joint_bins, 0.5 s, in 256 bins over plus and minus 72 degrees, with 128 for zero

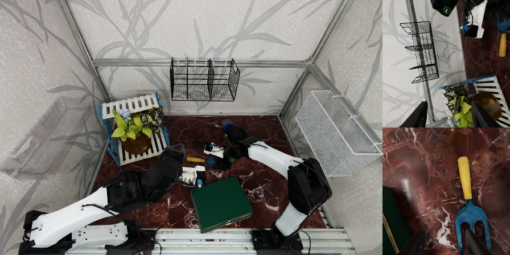R joints 27 99 69 -37 -27 -44, 315 -62 104, 11 56 -82, 97 -23 -3, 51. L joints -69 57 71 -45 -44 68, 206 96 358, 87 -32 -37, -34 15 -93, 55. Camera -123 59 883, 65 0 -76, 0 -100 1

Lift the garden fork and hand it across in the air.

126 146 143 130 123 121 130 128 128 128 128 128 128 153
